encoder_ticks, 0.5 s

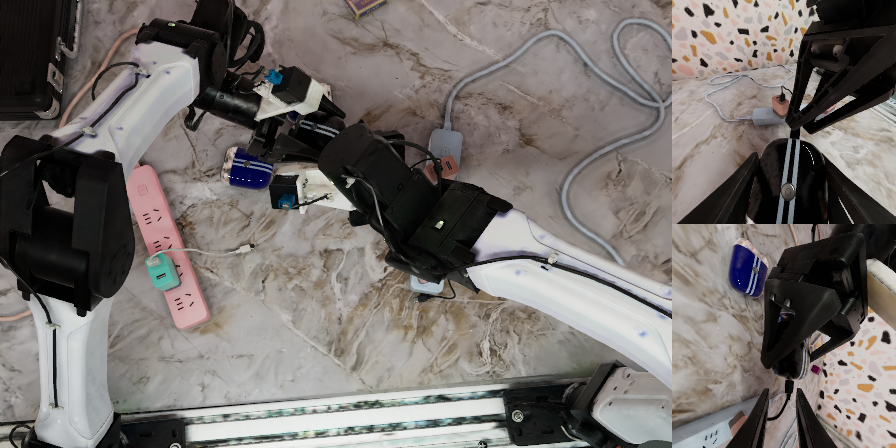R joints 48 93 62 -19 21 -55, 329 -35 133, 68 20 -71, 72 1 69, 27. L joints -22 137 107 -60 71 90, 363 -5 110, -35 -88 -31, -93 36 0, 59. Camera 73 13 813, 24 -3 -97, -9 -100 1
2593,3112,2753,1834,2292,1420,27,1798,3609,3265,1360,2859,3070,59

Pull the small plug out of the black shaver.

2588,3145,2767,1859,2318,1437,28,1798,3609,3265,1357,2858,3070,18
